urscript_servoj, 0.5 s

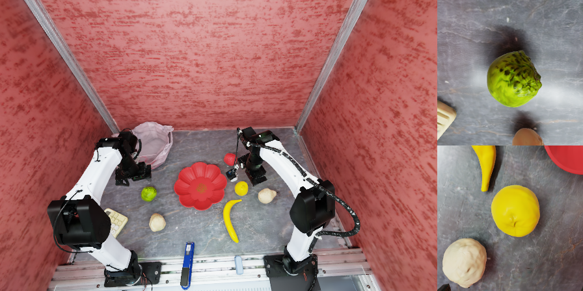R joints 21 105 98 -80 -3 -91, 321 -170 164, 2 6 -100, 93 37 4, 85. L joints 0 101 91 -81 0 -12, 318 306 160, -2 0 -100, 21 -98 0, 89. Camera -62 -17 865, 62 -3 -78, -5 -100 0
servoj([0.3599, 1.8350, 1.7020, -1.3927, -0.0586, -1.5846]) # right
rq_move(30) # right
servoj([0.0029, 1.7543, 1.5951, -1.4157, 0.0018, -0.2100]) # left
rq_move(20) # left

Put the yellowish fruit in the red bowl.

servoj([0.4295, 1.9282, 1.8162, -1.4592, -0.0059, -1.4505]) # right
rq_move(28) # right
rq_move(17) # left
